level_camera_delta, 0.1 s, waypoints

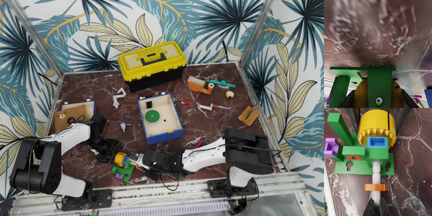R -95 840 244, -63 75 21, 31 -1 95, 10. L -210 844 283, 48 85 -19, 32 3 95, 60. Camera 882, -1 84 55, 100 1 0

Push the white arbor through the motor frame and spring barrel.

R491500504501501501490 L501499501501500499459
